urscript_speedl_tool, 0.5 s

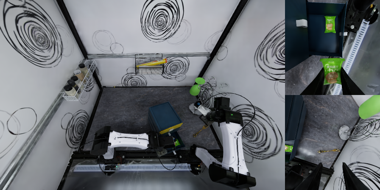R 429 625 333, 12 88 46, 76 -38 52, 50. L 128 759 164, 31 95 10, 35 -2 -94, 38. Camera 893, 0 76 65, 100 0 0

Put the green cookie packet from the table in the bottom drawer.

speedl(in_tool([0.000, 0.000, 0.000, 0.00, 0.00, 0.00]), a=5) # right
rq_move(118) # right
speedl(in_tool([0.070, -0.010, 0.026, 0.02, -0.03, 0.00]), a=5) # left
rq_move(156) # left
